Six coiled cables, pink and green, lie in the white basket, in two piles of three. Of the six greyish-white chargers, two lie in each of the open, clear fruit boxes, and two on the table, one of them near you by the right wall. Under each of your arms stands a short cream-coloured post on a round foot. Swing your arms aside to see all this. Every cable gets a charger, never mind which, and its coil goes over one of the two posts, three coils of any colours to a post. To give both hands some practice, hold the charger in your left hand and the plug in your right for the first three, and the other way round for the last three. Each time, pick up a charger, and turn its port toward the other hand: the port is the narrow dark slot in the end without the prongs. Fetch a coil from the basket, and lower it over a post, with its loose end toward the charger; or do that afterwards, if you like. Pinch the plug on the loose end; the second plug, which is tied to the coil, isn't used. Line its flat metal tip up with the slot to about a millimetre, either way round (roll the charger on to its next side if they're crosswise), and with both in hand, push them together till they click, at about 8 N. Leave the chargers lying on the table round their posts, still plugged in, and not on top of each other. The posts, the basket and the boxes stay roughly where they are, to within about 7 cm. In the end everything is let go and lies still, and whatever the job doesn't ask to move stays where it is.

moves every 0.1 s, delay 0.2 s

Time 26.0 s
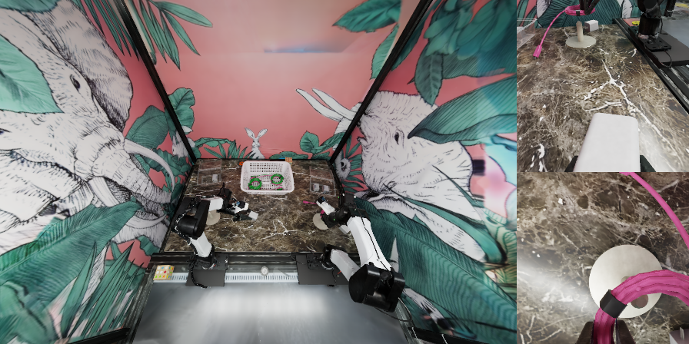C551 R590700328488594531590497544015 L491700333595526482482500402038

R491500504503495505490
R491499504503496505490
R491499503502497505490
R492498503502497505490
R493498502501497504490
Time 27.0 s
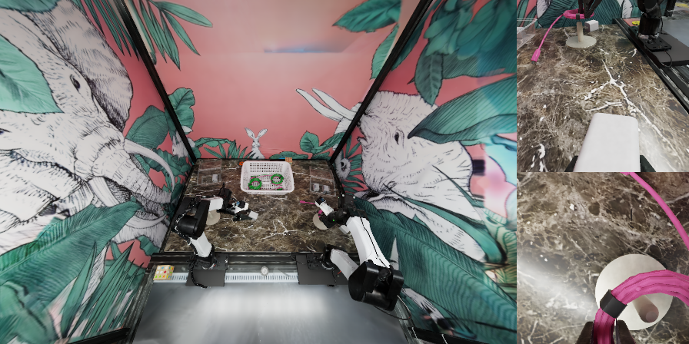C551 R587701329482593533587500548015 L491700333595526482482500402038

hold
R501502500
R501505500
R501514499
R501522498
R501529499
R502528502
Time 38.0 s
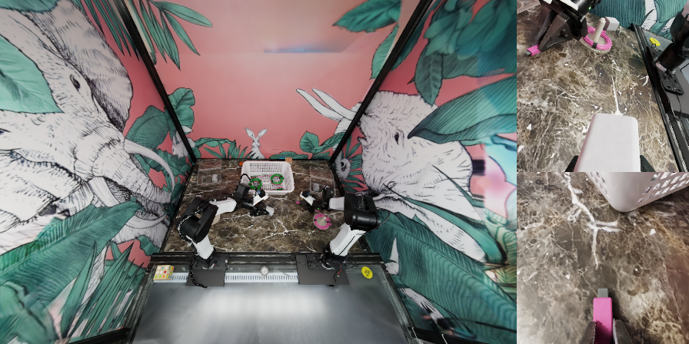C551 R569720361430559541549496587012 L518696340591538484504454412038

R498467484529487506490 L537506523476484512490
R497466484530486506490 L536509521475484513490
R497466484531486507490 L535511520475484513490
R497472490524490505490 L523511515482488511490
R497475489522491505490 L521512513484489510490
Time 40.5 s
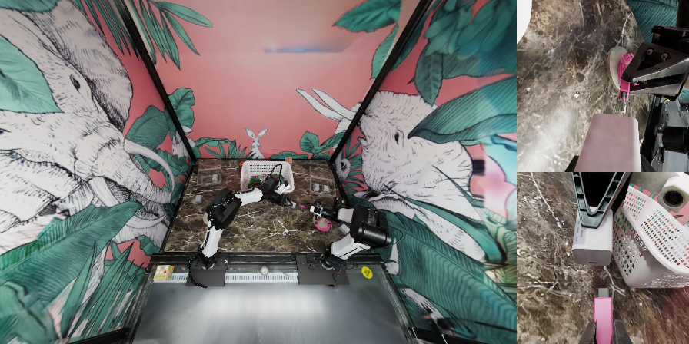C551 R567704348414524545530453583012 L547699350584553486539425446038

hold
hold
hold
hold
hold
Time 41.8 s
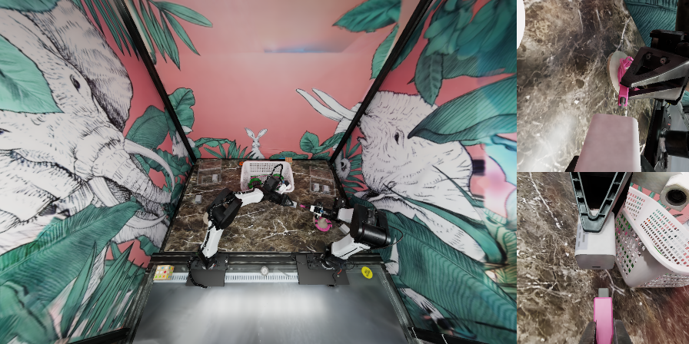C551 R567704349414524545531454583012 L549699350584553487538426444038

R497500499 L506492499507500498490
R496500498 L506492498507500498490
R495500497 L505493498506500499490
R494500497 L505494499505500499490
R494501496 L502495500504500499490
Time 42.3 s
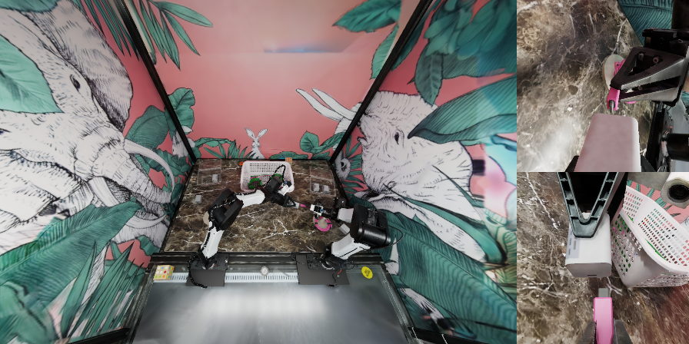C551 R567703350414524545531455583012 L552698349585552490537429440038

R495501496 L501495502503500499490
R496501497 L500495502503500499490
R497501497 L500495502503500499490
R497501496 L500495502503500499490
R497501496 L500495502503500499490
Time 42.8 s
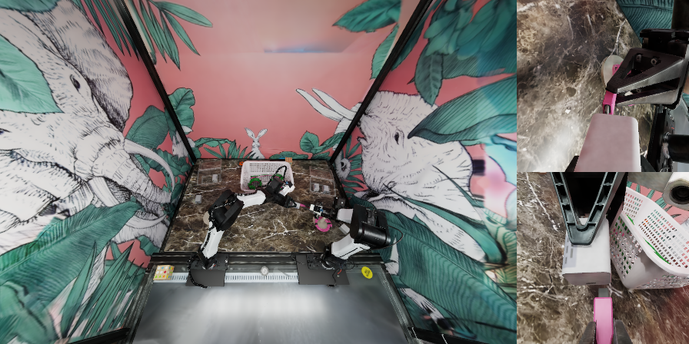C551 R567703350414524545532455583012 L552698348585552490537429440038

R497501497 L500495501
R499502498 L500495501
R500502499 L500495500
L500495500
L500496499
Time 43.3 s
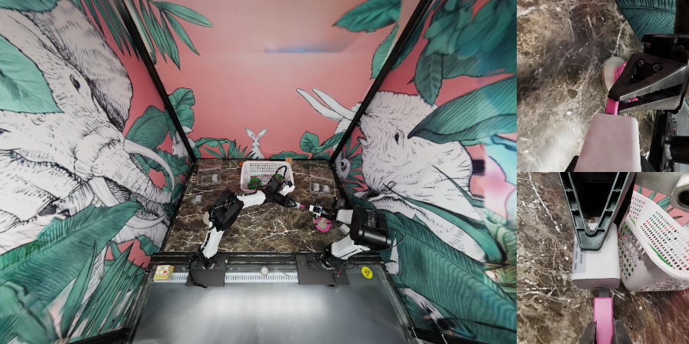C551 R566703349414524545531454583012 L552698349585552491537430439038

L500496499
L500496499
L500496499
L500496499
L499497499
L499497499
L499498499
hold
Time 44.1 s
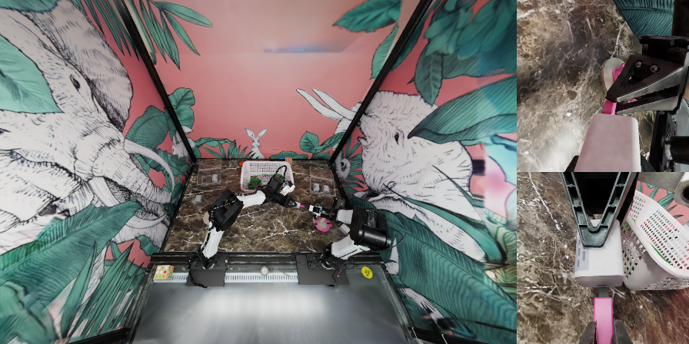C551 R566703349414525545530454583012 L553697349585552491536430438038

L499502499
L499503499
L500503500
hold
hold
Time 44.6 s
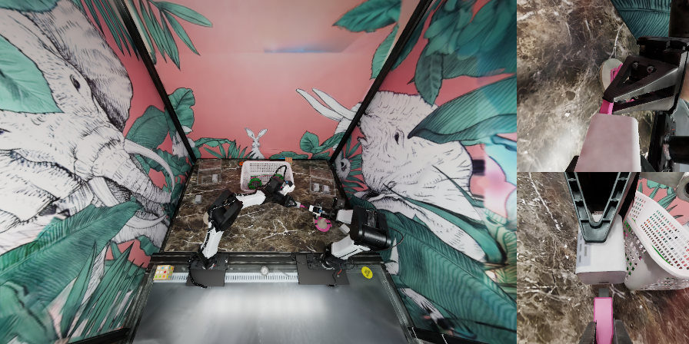C551 R566703349414525545530454583012 L552696349585552491536430438038

hold
R497499501
R494498501
R493498501
R495497502
R499498504
R499498503
R499498503
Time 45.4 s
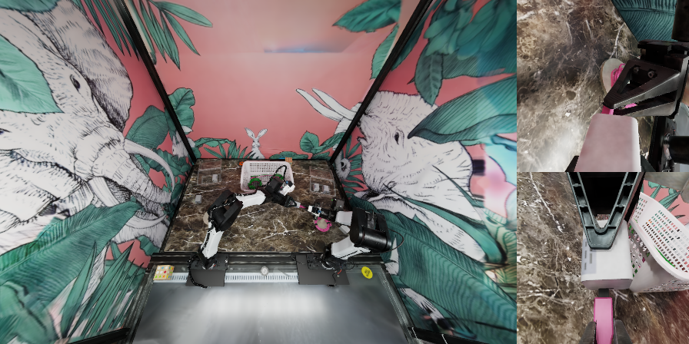C551 R564703348414525545531454583012 L552696349585552492536430438038

R499498502
R499498502
R499499501
R499498501
hold
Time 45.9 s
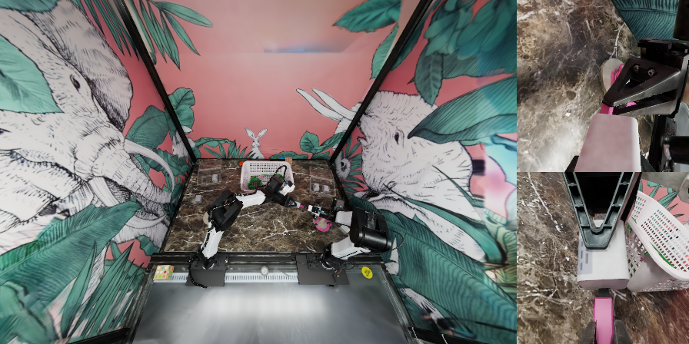C551 R564703349415525546531454583012 L552696349585552492536431438038

hold
hold
R495497499501497503490 L503500497499501499490
R490494498503494505490 L505500493499503498490
R488491496503493506490 L508500490499504498490
R488489495503492508490 L510500487500505497490
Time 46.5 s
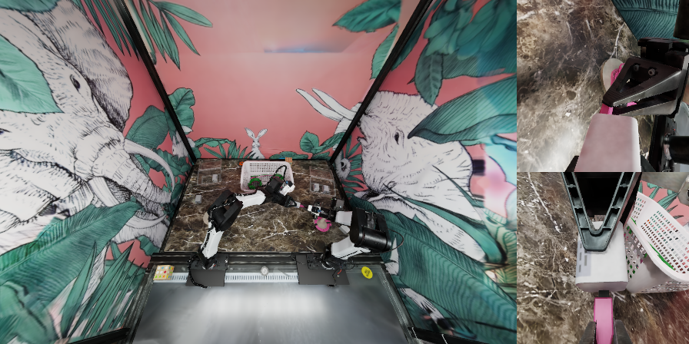C551 R563703349414524545530453583012 L552696349585552491536430438038

R489489494502493507490 L511499487500505497490
R489489494503493507490 L511500487500505497490
R491490494502494507490 L510500487500505497490
R491490494503493506490 L510500487500505497490
R491491493503493506490 L510500487499505498490
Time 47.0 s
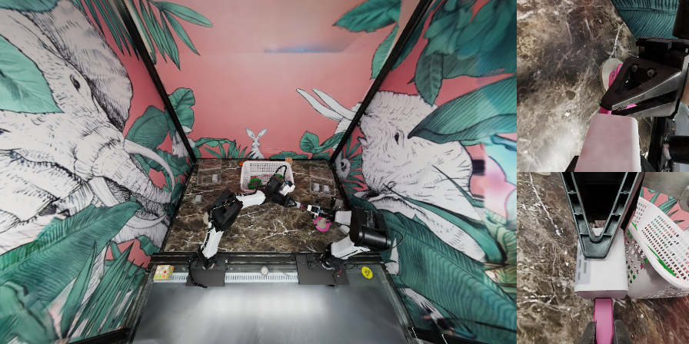C551 R563702349413523544530453583012 L552696349585552492536430438038

R492493494502495505490 L508500489499504498490
R494495496501496504490 L506501492499503499490
R496497497500497503490 L504501494499502499490
R498499498500498502490 L502501497499501499490
R499501499500499501490 L500501499499500500490
R500502499499500501490 L499501500
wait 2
R500502499
R500502499
hold
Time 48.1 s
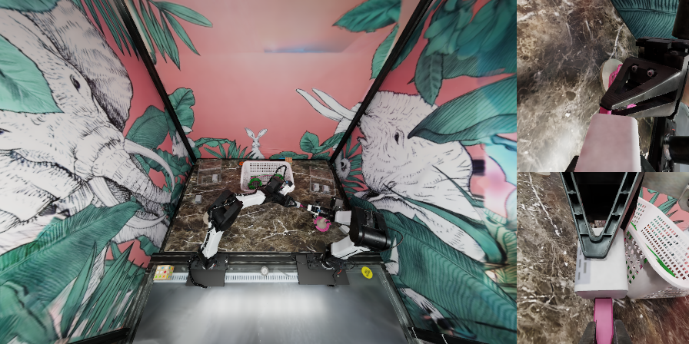C551 R563702349413523544530453583012 L552696349585552492536430438038

hold
hold
hold
L500500500500500500526
L500500500500500500526
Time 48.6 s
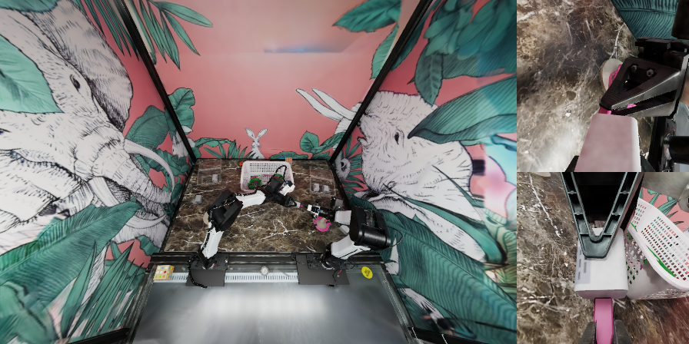C551 R563702349413523544530453583012 L552696349585552492536430438038

L499501500500500500520
L498503502
L492501503
L486499504500498502500
L473492505500498502500
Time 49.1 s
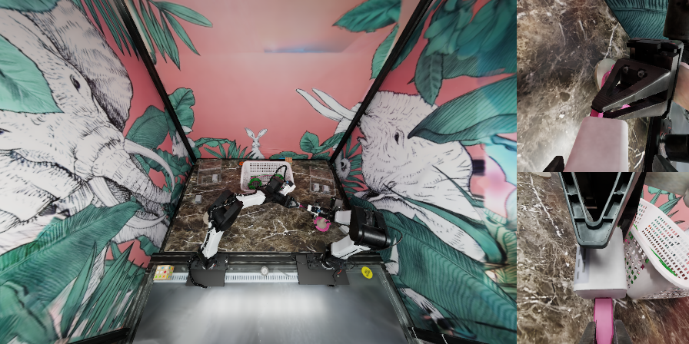C551 R563703349413523544530454583012 L553696348586550490534429438062

L461486504
L461482503
R503501503499501499490 L459478503503498501500
R505502505497502499490 L457481499503498502500
R506503508496503498490 L453487497502497504500
R511505514494505497490 L449493500504494505500
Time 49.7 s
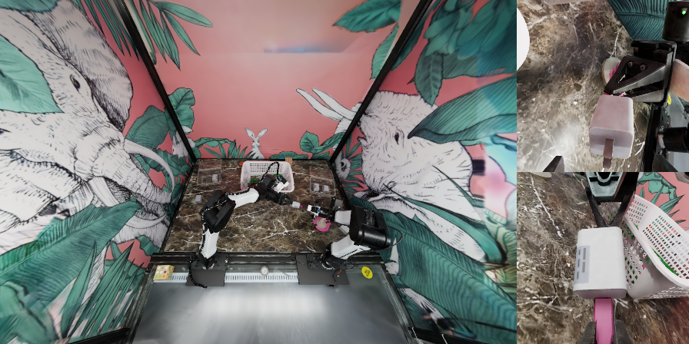C551 R562703348413523543530456585012 L539691351586551493536430438062

R516507520492508496490 L448498502505493506500
R520510524489510495490 L447502502506491507500
R517509519491508495490 L461503502505493507500
R518510520489509494490 L460505504506491507500
R519512521487509494490 L458506505507490508500
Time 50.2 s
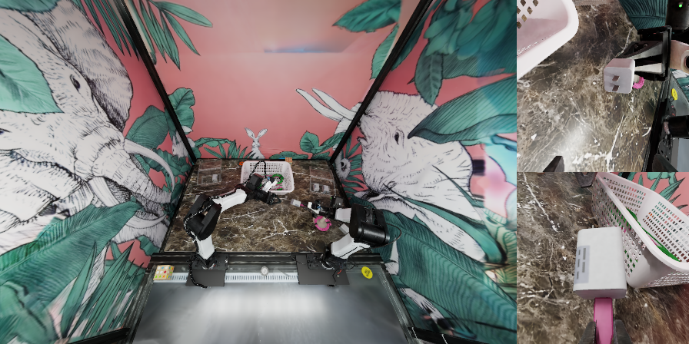C551 R566705353415528545534463587012 L524689352585553502543433439062

R522514524485511494490 L449509506508488509500
R519512519488509495490 L459504507508490507500
R519512518488510495490 L459504507509490507500
R520512519487510494490 L457506506508489508500
R524513524486511494490 L449507507509488509500
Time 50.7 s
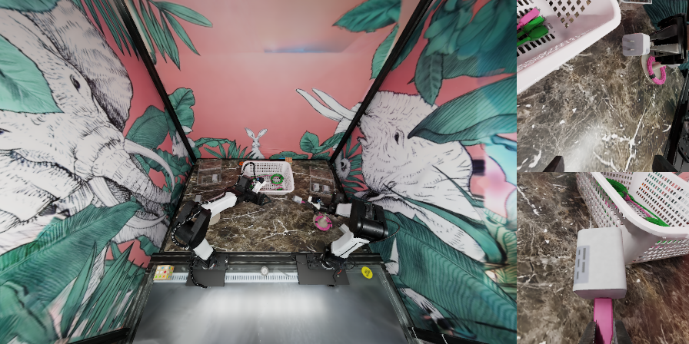C551 R570708358420537547540475588012 L511691354581557513553440440062

R521511520489509494490 L459504508508490508500
R521512519488510494490 L460504507508490508500
R521512518487510494490 L457507505508490508500
R524513523485511494490 L449510504508488509500
R520510519489509494490 L459506505507490508500
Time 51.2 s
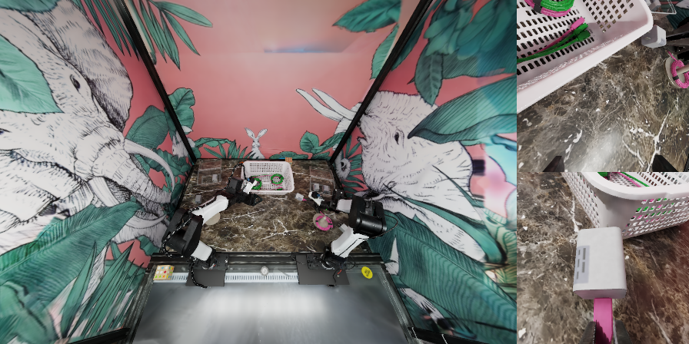C551 R575712364425547547547487587012 L497693356575560527563447443062

R519512516490508494490 L461505506508490508500
R518513514490508495490 L458506506508490508500
R520514517489508495490 L449509505508488509500
R518511515492507495490 L459506505507490508500
R515510512495506495490 L464504504508492508500
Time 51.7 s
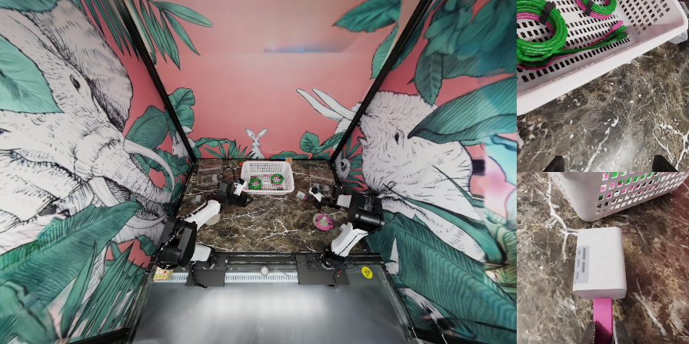C551 R580716369431556546554499584012 L481696359567562541573455449062

R512510508497504495490 L468504503507493508500
R511510508498503496490 L466506502506492507500
R511509509499503496490 L469505503506492507500
R511506510501503496490 L474504501505494506500
R511504511502503495490 L479503501505495506500
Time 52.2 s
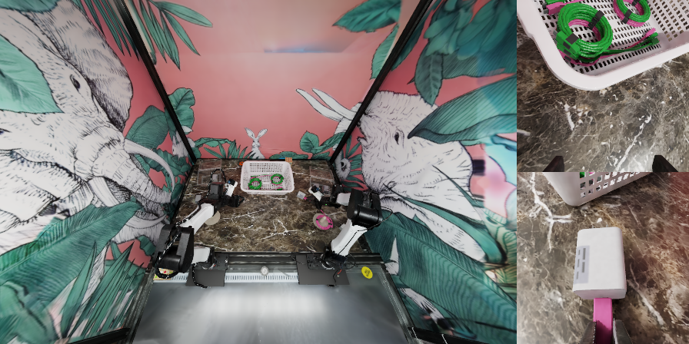C551 R581720370432559544557504582012 L470697361560563550580461453062

R511503511502502495490 L481502500504495506500
R510504510502502496490 L483502500504496505500
R510504510502502496490 L482503499503496505500
R510504510503502496490 L482503500503495505500
R510503510503502496490 L483503499503496505500
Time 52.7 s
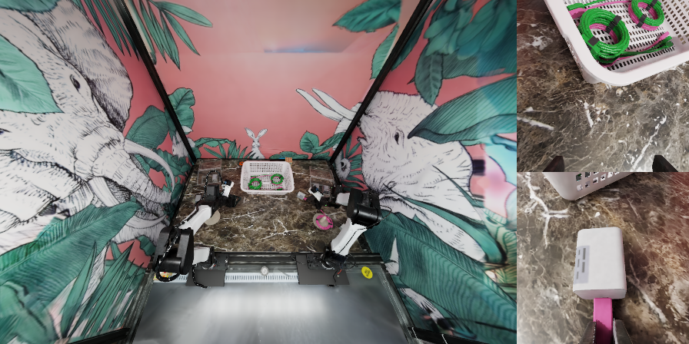C551 R582722370433560544557505582012 L465697362556562555582465455062

R509503510503502496490 L485503498503496505500
R509503509503501496490 L488502498502497504500
R509502508503501496490 L490502498502497504500
R509502508503501496490 L491502498501497504500
R509501508503501496490 L492502498501497504500
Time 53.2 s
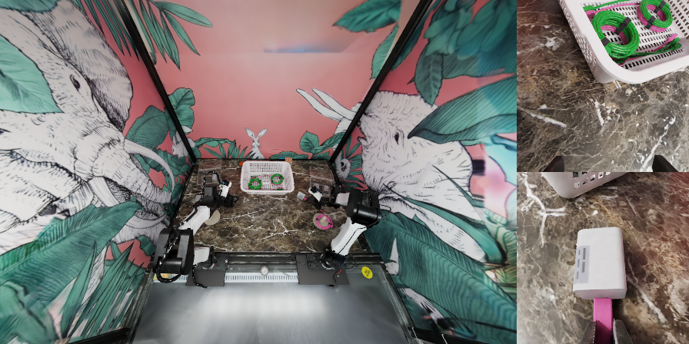C551 R582722370433560544558505582012 L463698362555562556583467456062

R509501508503501496490 L491502498501497503500
R508501508502501496490 L493502498501498503500
R506500507502501496490 L495502498
R504500505502500497490 L498502499
R502500502
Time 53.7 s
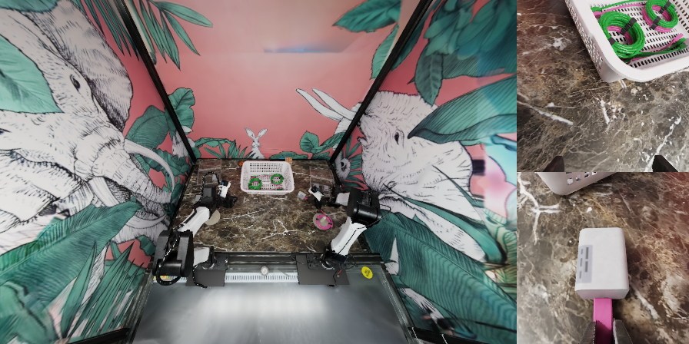C551 R584723372435561545559502581012 L461698362552562558585469457062

hold
hold
hold
hold
R500500499500500500514 L494501500500498500492
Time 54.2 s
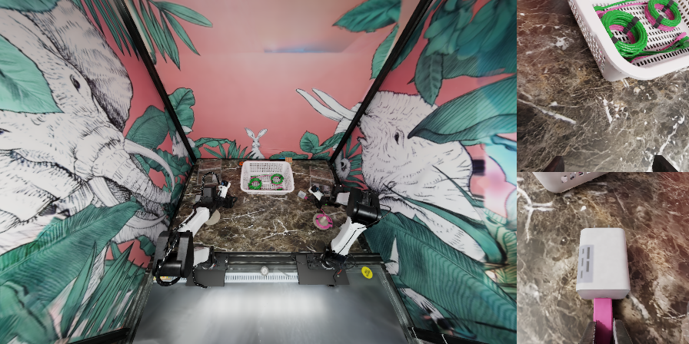C551 R584723372436561546558500581012 L460698362551563559585470457062

R500499499500500500514 L487502501501497501492
R500500499499500500512 L473502503503494503495
L464502505506492504500
L468500506506493504500
R499496497 L468499507507493505500
R500492497 L466498509509493505500
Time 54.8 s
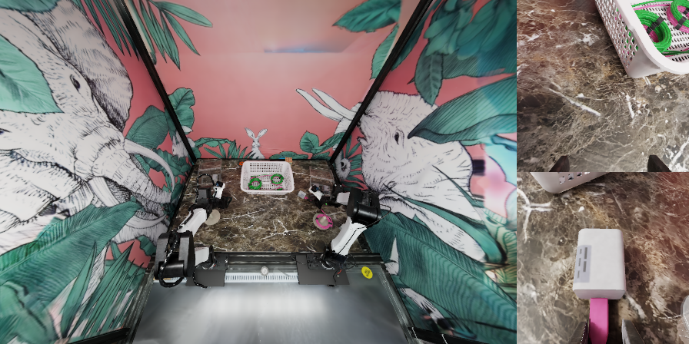C551 R585722373436561546558500581025 L448701363542563565591474467055

R500488497 L461499509509492506500
R501477498 L459500509509492506500
R500468498 L460499510510493506500
R500462499 L461501510509493506500
R492461502500501498500 L462502510508493505500
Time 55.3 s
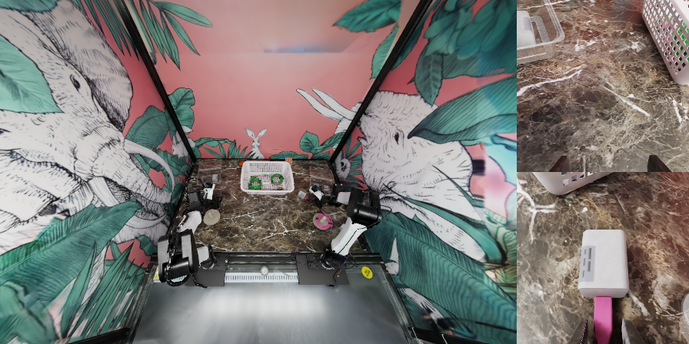C551 R585719372436562545558502581025 L433701365528560575596483477055

R484463504497502498500 L462501511509493505500
R479466505495502497500 L462500511509494505500
R471468509494502497513 L463500510509494506500
R469470511493504496513 L465499511509495506500
R467471512493505496507 L465499511509494506500
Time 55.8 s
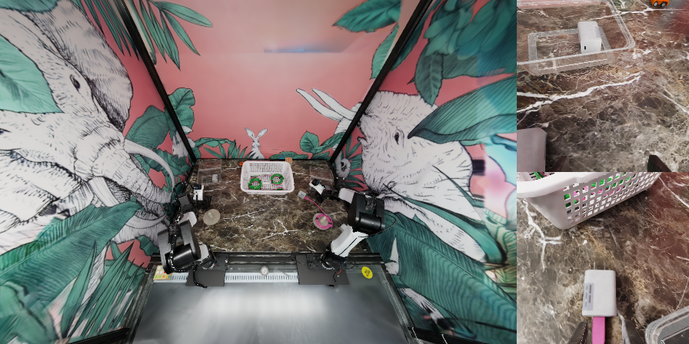C551 R580705376438564546558498581031 L415704367513556582599491491055

R476477508494505497500 L475498509508497504500
R478477509494506496500 L479501509507497503500
R476476511494506495500 L482503509507498503500
R470472514494506495500 L480508508507498503500
R474477510495505496500 L486506506505499502500
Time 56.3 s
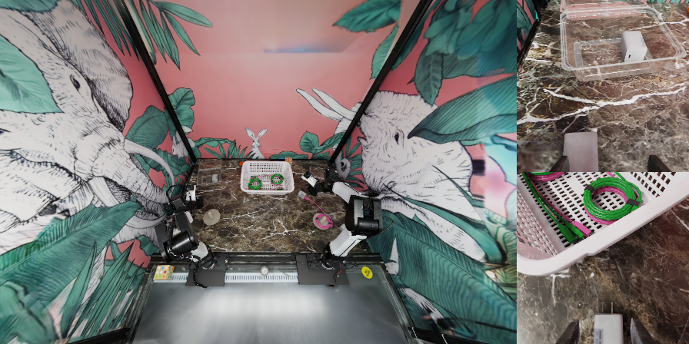C551 R569697381443570543560500580037 L404705370502551586600497499055

R475486510493506496500 L492504506505500502500
R473494511491506495500 L497502507505501502500
R466495515491506494500 L498506506504501501500
R461503516491506493500 L499506504
R463510515491507493500 L500503503
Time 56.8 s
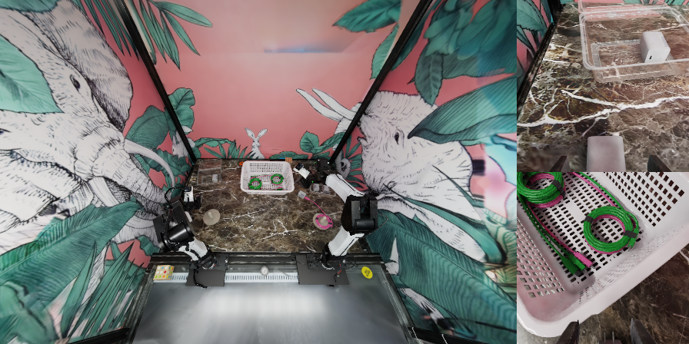C551 R554688389449576541561499579037 L399709371499548588600499502055

R465516517491507492500 L500499503
R478514512493507494500 L501500503
R478515512494506494500 L501502502
R476517512494506494500 L502502502
R469519517495506494500 L502502502
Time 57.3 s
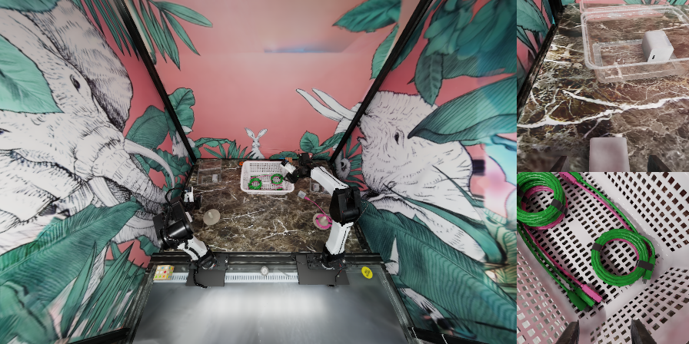C551 R542693395456583536564500577037 L399709371498547588600500502055

R473518511495505495500 L502500501
R478520507495504495500
R485518507496505496500
R486516509498504497500
R486516507498504497500
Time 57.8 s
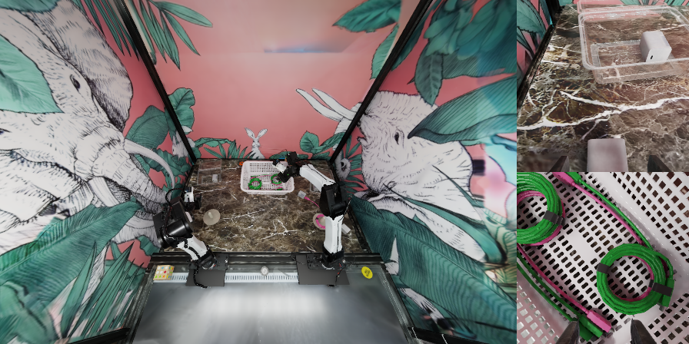C551 R533699400462586533566501575037 L399709371499546589600499501055

R486514505498503497500
R487510504499502498500
R490509503
R493509502
R493510502499502499500
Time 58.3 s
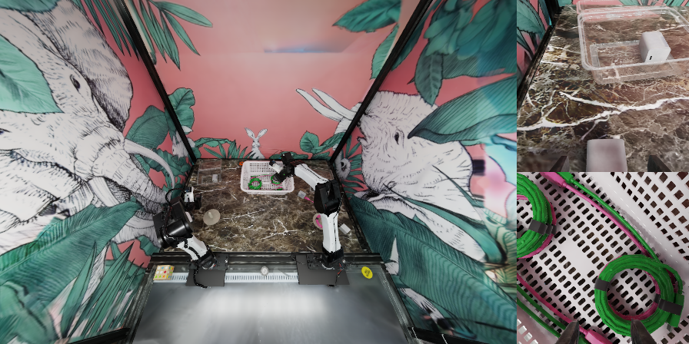C551 R530704402465588532567500574037 L399709371500546589600499501055

R492511503
R492511503
R492507503
R493504503
R493502503
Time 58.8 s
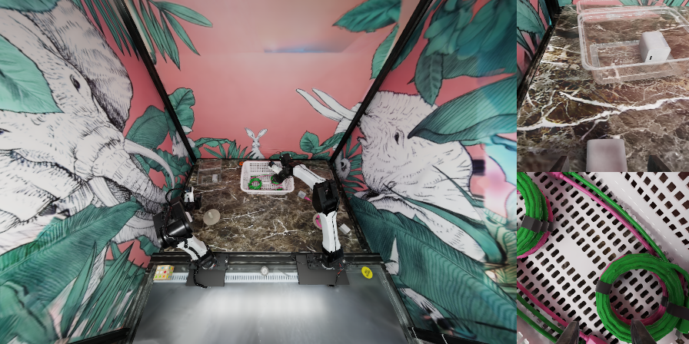C551 R530707402466589530568501573037 L399709371500546589600499501055

R493502503
R493502503
R493502503
R494502503
R496502502
R499500502
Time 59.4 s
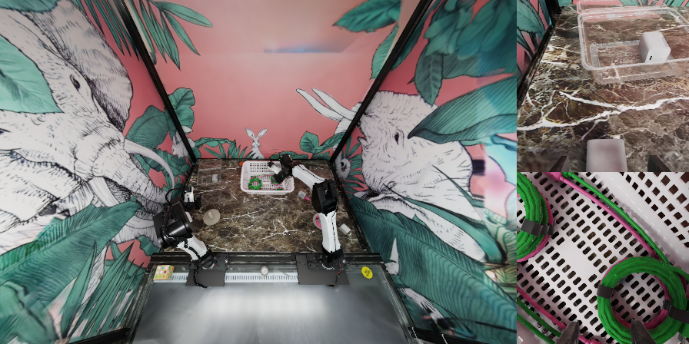C551 R528708402466589531568501573037 L399709371500546589600499501055

R500498502
R500498501
hold
hold
hold
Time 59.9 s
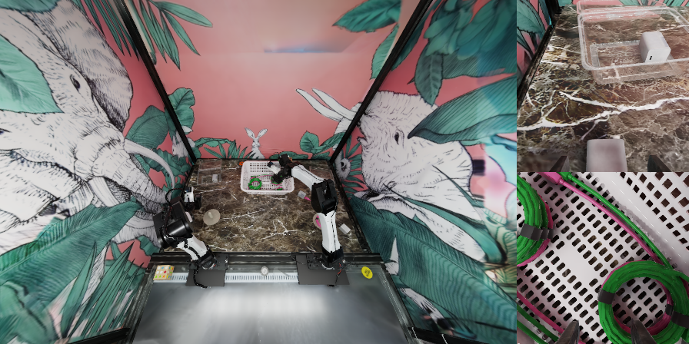C551 R528708403466589532569500573037 L399709371500546589600499501055

R500505500 L499508499500499500508
R499512500 L499515497500498500508
R499517500 L499520497500498500505
R500522498 L498518498
R501525495 L496510501502498503500
R501523494 L495505502503498503500
R501520495 L495504502503498503500
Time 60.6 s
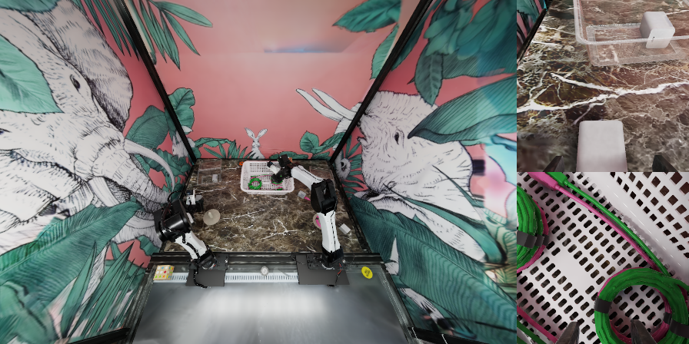C551 R527711404466588533569499573037 L400717370500549587600497502062

R501518495 L496506502502498503500
R501518495 L496507501502499502500
R501519494 L497507501
R501517494 L497505501
R501514493 L498501501
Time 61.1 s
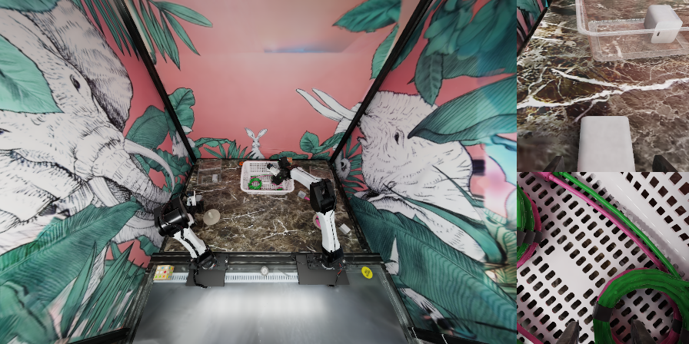C551 R527714404465588534569499573037 L400720370499548588600497502062

R501512493 L498499501
R501511493 L498499500
R502511493
R502511492497500499500
R502509493
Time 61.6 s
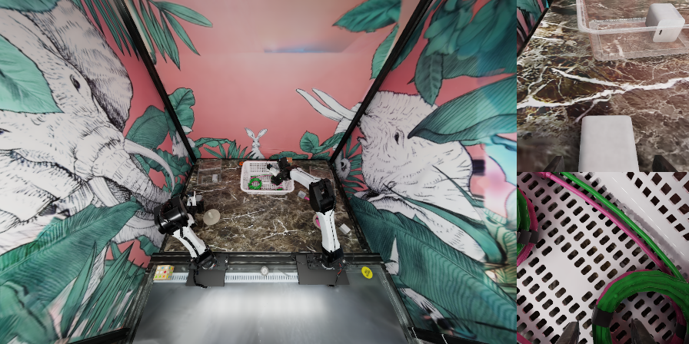C551 R527715404465588534569499573037 L399720370499546589600498502062

R501505496
R500502499
hold
hold
hold
